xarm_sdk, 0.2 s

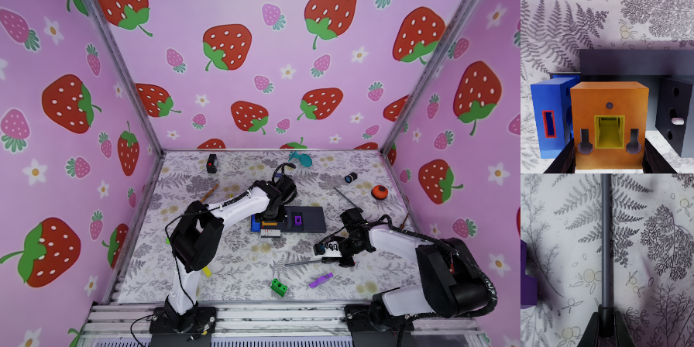R 185 -178 17, -4 48 -88, 99 10 1, 14. L 323 28 80, 25 -3 -97, -3 -100 3, 56. Camera -123 66 883, 64 0 -77, -1 -100 0
right.set_servo_cartesian([185.0, -177.9, 16.7, 179.1, -28.5, 96.1])
right.set_gripper_position(125)
left.set_servo_cartesian([323.2, 27.9, 80.2, 178.5, -14.6, -1.2])
left.set_gripper_position(515)

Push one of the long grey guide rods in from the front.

right.set_servo_cartesian([185.0, -177.7, 16.4, 179.1, -28.6, 96.1])
right.set_gripper_position(0)
left.set_servo_cartesian([323.7, 27.9, 70.1, 179.4, -14.1, -1.5])
left.set_gripper_position(140)
